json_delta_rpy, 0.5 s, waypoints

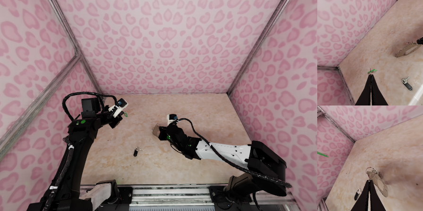R 311 49 157, 74 50 -46, 24 -82 -52, 2. L 345 263 266, 69 -39 -61, -67 -66 -34, 1. Camera -49 60 800, 64 0 -77, -1 -100 -1

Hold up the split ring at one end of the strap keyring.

{"right": {"position": {"x": 19.1, "y": -25.4, "z": 78.6}, "rotation": {"roll": 5.5, "pitch": -24.1, "yaw": 3.0}, "grip": 0.00}, "left": {"position": {"x": 11.8, "y": -34.8, "z": 15.9}, "rotation": {"roll": 0.0, "pitch": -0.1, "yaw": -0.2}, "grip": 0.00}}
